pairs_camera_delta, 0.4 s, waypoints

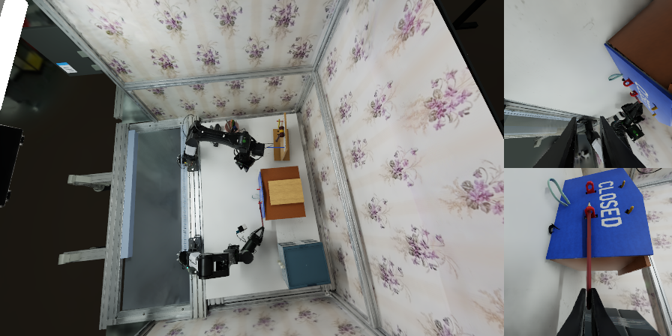R 57 346 1143, 59 -73 34, 19 -29 -94, 6. L -44 6 1146, -5 64 77, 82 46 -34, 30. Camera 1279, 0 -27 -96

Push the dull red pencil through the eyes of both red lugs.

R: position x=-7 y=-10 z=+1 rotation rx=+0.1 ry=+0.2 rz=+2.5 grip=-6 | L: position x=+0 y=+0 z=+0 rotation rx=+0.1 ry=-0.1 rz=+0.0 grip=+1
